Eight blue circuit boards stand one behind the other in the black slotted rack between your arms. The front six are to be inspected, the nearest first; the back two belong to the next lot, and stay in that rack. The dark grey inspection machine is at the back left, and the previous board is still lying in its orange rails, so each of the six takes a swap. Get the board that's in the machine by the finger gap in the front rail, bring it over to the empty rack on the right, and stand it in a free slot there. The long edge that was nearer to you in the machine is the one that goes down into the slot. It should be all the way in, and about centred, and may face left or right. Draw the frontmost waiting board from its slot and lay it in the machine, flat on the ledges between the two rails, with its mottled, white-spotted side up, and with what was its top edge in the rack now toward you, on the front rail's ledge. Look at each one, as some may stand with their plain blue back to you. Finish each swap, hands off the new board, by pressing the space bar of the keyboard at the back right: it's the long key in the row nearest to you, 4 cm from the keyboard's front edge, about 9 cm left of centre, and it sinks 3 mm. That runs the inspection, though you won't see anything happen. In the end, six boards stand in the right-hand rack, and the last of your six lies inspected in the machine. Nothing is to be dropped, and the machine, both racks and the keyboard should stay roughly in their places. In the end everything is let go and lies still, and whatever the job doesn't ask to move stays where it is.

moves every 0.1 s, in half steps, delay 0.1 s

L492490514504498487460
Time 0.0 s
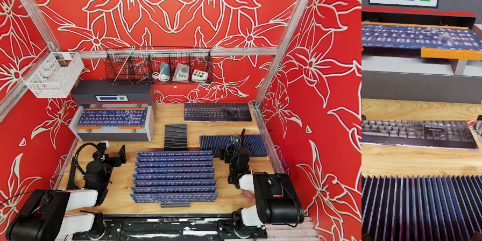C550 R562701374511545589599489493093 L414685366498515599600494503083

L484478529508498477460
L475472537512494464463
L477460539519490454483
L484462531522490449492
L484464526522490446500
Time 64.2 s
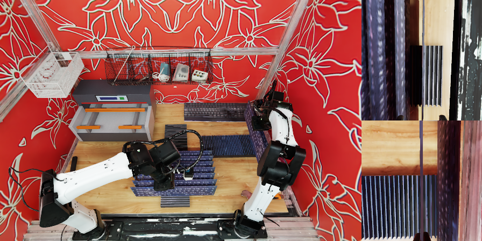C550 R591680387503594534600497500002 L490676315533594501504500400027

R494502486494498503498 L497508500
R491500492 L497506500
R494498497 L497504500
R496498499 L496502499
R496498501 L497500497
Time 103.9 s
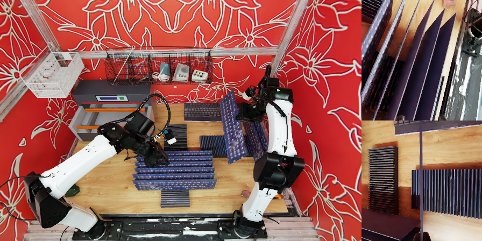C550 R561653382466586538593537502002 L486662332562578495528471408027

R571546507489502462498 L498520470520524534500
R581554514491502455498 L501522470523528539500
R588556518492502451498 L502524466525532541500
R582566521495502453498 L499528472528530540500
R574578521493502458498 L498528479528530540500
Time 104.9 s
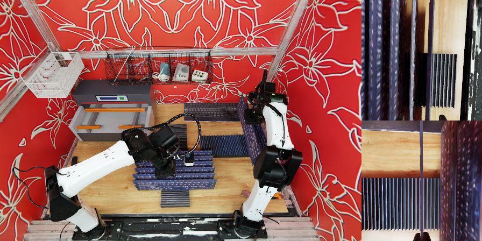C550 R579671388501593536600498502002 L492670323536593503504502400027

R514534486493502499498 L496534490500506508500
R512530484494502500498 L489532495500504508500
R511530480492502500498 L487532493497502509500
R512528479492502500498 L487526493497502509500
R509524479493502502498 L487522493499502507500
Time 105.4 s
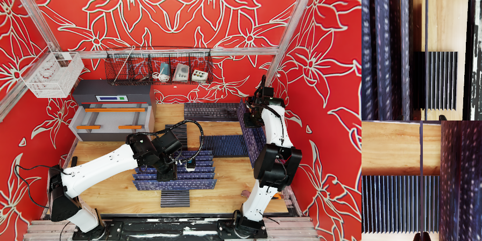C550 R580675388501594535600498502002 L492674323535594503503502400027

R511526477493502502498 L486524492497502509500
R509524476492502503498 L486524492497502509500
R508514477493502502498 L487516493497502506500
R505508480494502503498 L489512492497502506500
R505508480494502503498 L489508492497502506500
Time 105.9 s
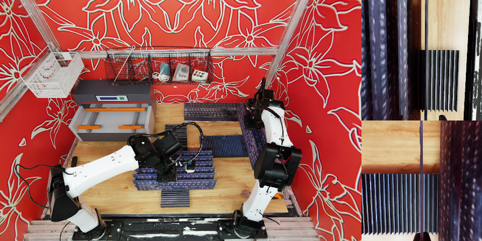C550 R581677387501594534600498502002 L492677323534594502503501400027

R504508479493502502498 L489506492497502506500
R504508479493502502498 L489506492497502506500
R502506480494500503498 L489506492497502506500
R500504483 L489506492497502506500
R498502487 L489506492497502506500
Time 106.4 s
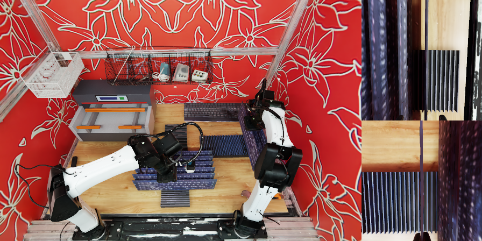C550 R582678385501595532600498501002 L491677322533594502503501400027

R496500493 L490506493
R496502496 L493504496
R496502499 L497502497
hold
hold
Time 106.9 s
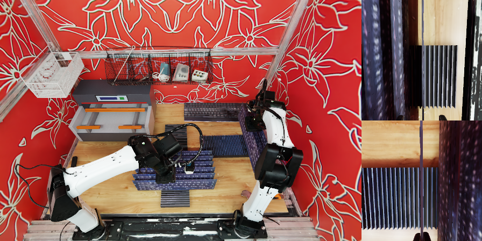C550 R581678385501595531600499501002 L490678322531595501502500400027

hold
hold
hold
R500510503 L506508503500500497490
R501518504501500499498 L510516504500500494490
R501526504 L510522504500500494495
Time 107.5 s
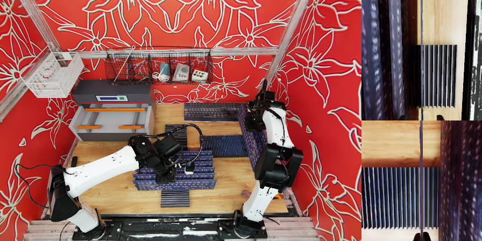C550 R581681384500595530600500501002 L490680321530595500502500400017

R502526507 L511522505
R503518511506500497498 L513520507501500493500
R503512514508500497498 L511518505501500493500
R505504515508500497498 L513510504501500493500
R504504513508500497498 L511508505
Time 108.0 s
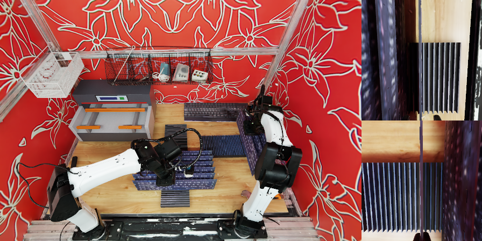C550 R581685383500596530600500501002 L490685321530595500502499400017

R503506511506502497498 L510508504500500494500
R502508510 L509510503
R502506510 L507508501
R503508508 L509504503
R504512507 L509500503
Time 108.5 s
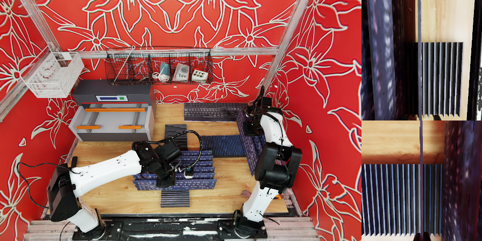C550 R581687384500595530600499501002 L489688321529596500502499400017

R504510507 L510496504
R503510508 L509496503
R503512508 L509496503
R502512510 L509496503
R503512508 L507496501
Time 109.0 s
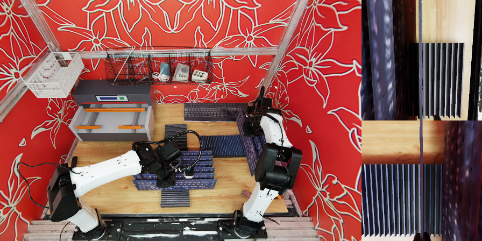C550 R581687383500595531600499501002 L490687321531595500502500400017

R503512508 L506496500
R504512510 L504498499
R504512510
R504512510
R504512510
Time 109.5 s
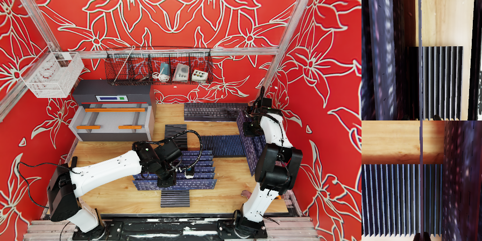C550 R581687383500595531600499501002 L491687321532595500502499400017

R504512510
R506512508500502500514 L500500500501500501482
R506512508500502500514 L499500499501500501482
R501498499494500500511 L499500499501498501495
R495484482486500503500
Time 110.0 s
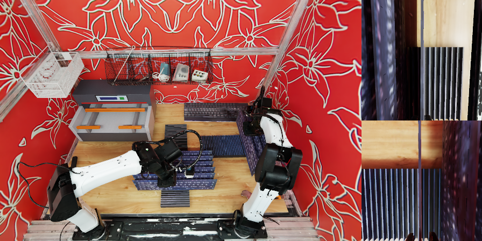C550 R581686385501594534600498501015 L491687321532595500503499400002

R495464479486502503500 L493492496501500504500
R497442480487502502500 L487482493500500506500
R490432507497506500500 L480464489497500509498
R485432533507512498500 L477444486496500510498
R461470543504510499500 L490424487497500503498
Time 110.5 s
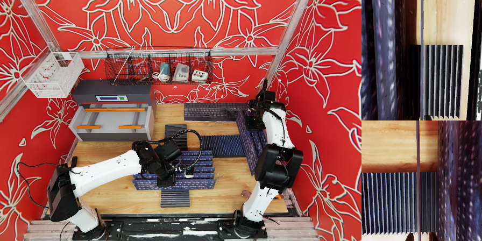C550 R582675388502593537600498499015 L489684321529596500503499400002

R441504544500508500500 L500418489496498496498
R434528545499506501500 L513416493497496489498
R460522533500506500500 L510438493496496490498
R467520537503506497500 L505444489494492483498
R463524542504506499500 L500446486491486478498
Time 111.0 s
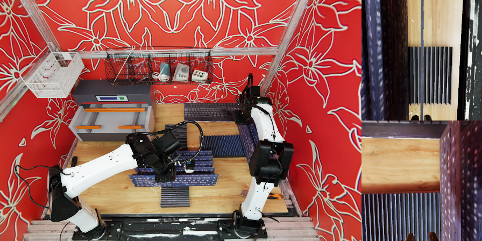C550 R570678397502592540600499498015 L491673320533594499503498400002

R452536550503506497500 L497434486491482469498
R460532539 L500440489494484472498
R463530539503504497500 L498446493492482470498
R466528545507506498500 L499454496491480469498
R457536553508506497500 L496454496489476468498
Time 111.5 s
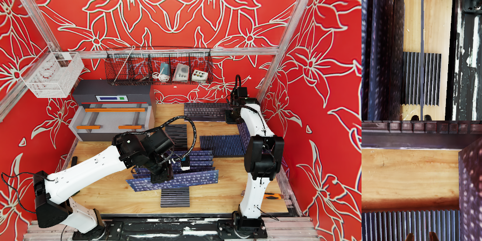C550 R560685405502591542600499498015 L488666317545589498511492401002

R443548556506504497500 L494446497491474463498
R442552555506504497500 L497440500492474459498
R446546556508506497500 L496442501492474459498
R453540558508506497500 L494444506492472459498
R455540559508506497500 L496444510494472461498
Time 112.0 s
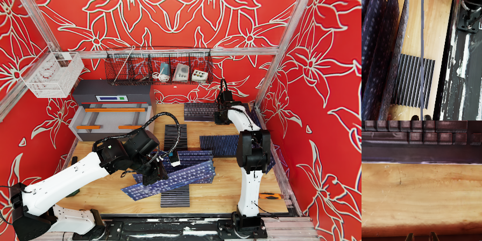C550 R549697413502590543600498498015 L484661316558582501523485404002

R456542557506506497500 L496444513494472461498
R453542560507504496500 L496442516494470461498
R452536565507504496500 L495440520495470459498
R455526562508504494500 L495442520496470460498
R459494563515504495500 L495440523498472462498
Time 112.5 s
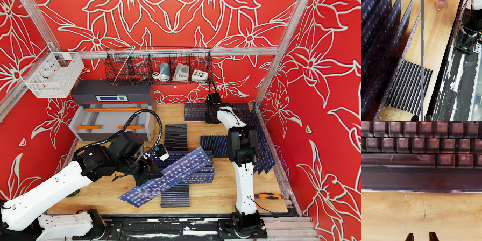C550 R539707425503589546600498498015 L479656318569572509537476410002

R464466563521504498500 L496440524498472462498
R467444566528504499500 L495440526498472462498
R477450553523504500500 L499448521501478467498
R487494534511504497500 L493442524501474465498
R492536520 L488436530501468459498
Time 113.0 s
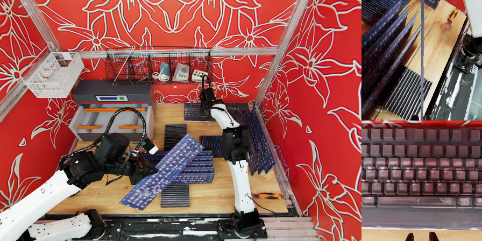C550 R533699436502581559600499498015 L475652320576563518547468418002

R497548509496502496500 L477432539499460452498
R499536504496502496500 L474426542499458449498
R499516501 L474422544500458448498
R499504501 L474420544500458448498
R499504501 L470424546500458448498
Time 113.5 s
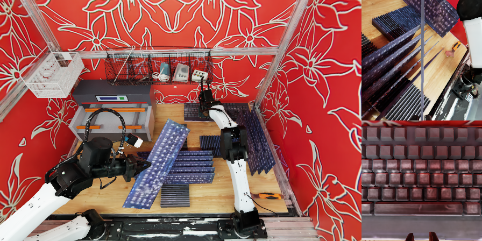C550 R532704437503582558600499498015 L467647326580546538559451436002

R500506500 L466424547503456448498
R499506499 L461426552503454448498
R497504500 L457426553506454448498
L452428556506452448498
L447428555509452447498
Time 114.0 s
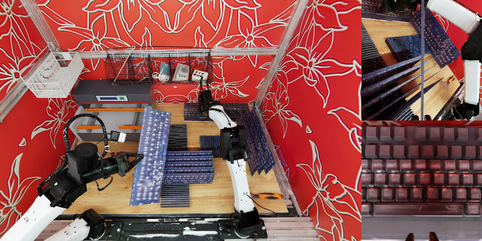C550 R532705437504582558600497497015 L460644332577532555560436453002

L443430553510452449498
L440430554512452447498
L436432555513450449498
L432434557516448449498
L430438558517448450498
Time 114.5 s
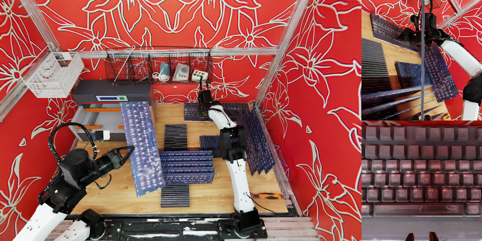C550 R532705437504582557600497497015 L449644342562518576555420475002

L426438559519448452498
L423440562522448451498
L422440561524446451498
L421444562529446453498
L419450564527444454498
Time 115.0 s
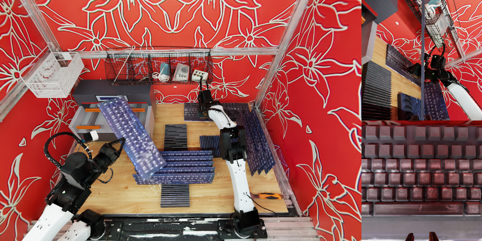C550 R532705437504582557600497497015 L437646353539508592544411489002

L415456565527444454498
L414458561530444454498
L430444541533456463498
L431448537533458463498
L429446537536456463498
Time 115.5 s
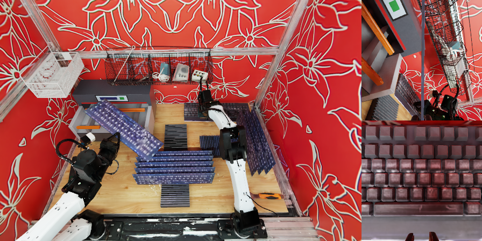C550 R532705437504582557600497497015 L428653363516505599534406500002

L437448531532462467498
L434462534529462467498
L431464540530460465498
L437462537530464468498
L439470544526468470498
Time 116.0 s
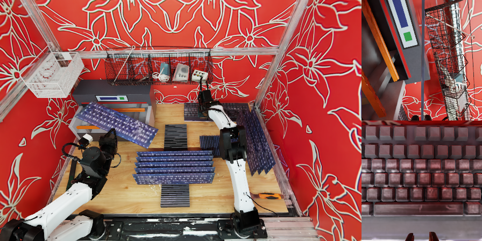C550 R532705437504582557600497497015 L417660373494504600522402505002

L442462549526470470498
L442464563526470470498
L457450550528476474498
L457440553532480475498
L455438559533482477498
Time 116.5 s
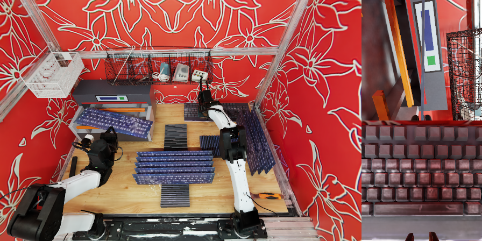C550 R532705437504582557600497497015 L411667382482507598512401510002

L448448577531480477498
L459450563528484480498
L462454557528486482498
L463454550529488484498
L460458553529488487498
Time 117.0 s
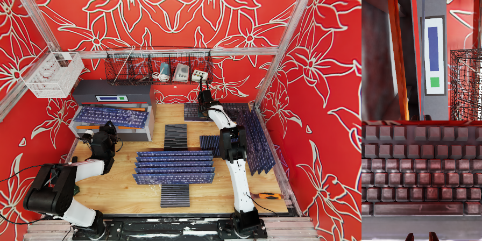C550 R532705437504582557600497497015 L404670394474507596504400509002

L466460547528488488498
L477450533528492491498
L483450523527494492498
L483454514525494494498
L485462513524494492498
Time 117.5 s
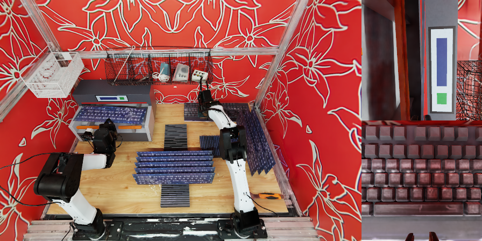C550 R532705437504582557600497497015 L401674399471507596502400508002

L485466513523494494498
L488464513523494494498
L486462512523494494498
L486462512523494494498
L487460510523496494498
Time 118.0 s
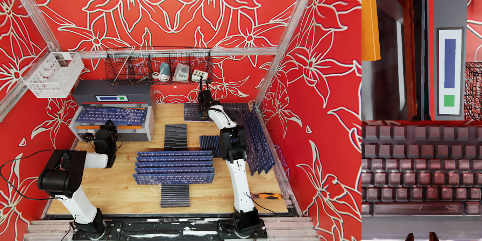C550 R532705437504582557600497497015 L401678400471508595502400509002

L487456510523496494498
L486452509523496494498
L487452507523494494498
L487452507521494495498
L489452509521494495498
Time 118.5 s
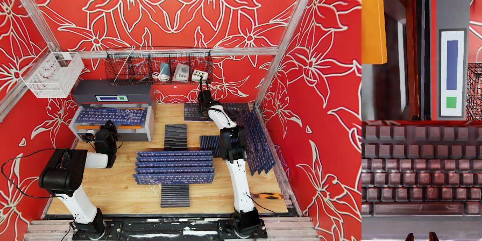C550 R532705437504582557600497497015 L400678400471508595501400509002

L490456507520496497498
L492464506517496497498
L493478502510498498498
L497490500
hold
